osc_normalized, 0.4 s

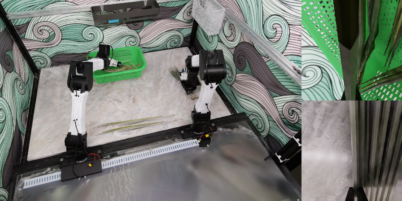R 252 -349 24, 2 1 -100, 10 -99 -1, 6. L 612 130 102, 85 12 -51, -51 36 -78, 2. Camera -509 94 929, 63 -17 -75, -26 -97 0

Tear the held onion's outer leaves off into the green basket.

[-0.004, 0.000, 0.000, -0.001, 0.002, 0.003, 0.93, 0.000, 0.000, 0.000, 0.000, 0.000, 0.000, 1.00]
